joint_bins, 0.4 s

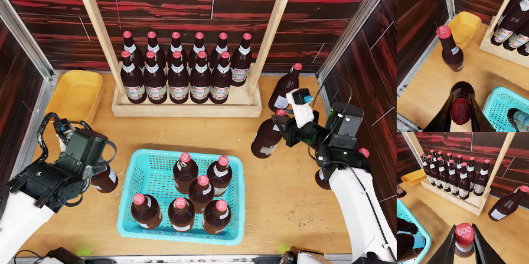R joints -10 73 55 -13 -37 -21, 383 -266 251, 76 48 -44, 53 -85 0, 29. L joints -27 64 59 -55 -31 -44, 271 265 219, 60 28 -75, 43 -90 0, 29. Camera -7 -12 867, 48 -4 -88, -1 -100 3

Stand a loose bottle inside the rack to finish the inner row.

128 127 128 128 128 128 0 128 128 128 128 128 128 0
